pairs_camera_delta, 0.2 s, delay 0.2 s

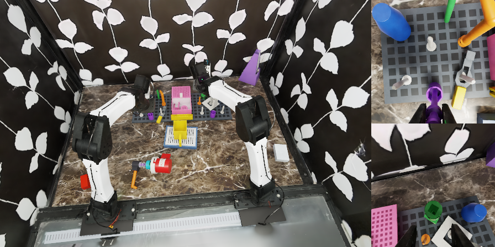R 99 -209 1001, 14 -29 95, 98 15 -10, 39. L -190 -77 986, 5 12 99, 100 2 -5, 17. Camera 880, -1 -55 -84

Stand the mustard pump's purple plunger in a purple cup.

R: rotation rx=+0.0 ry=-0.1 rz=+0.0 grip=-1 | L: position x=+0 y=+0 z=-1 rotation rx=+0.1 ry=+0.0 rz=+0.1 grip=+11
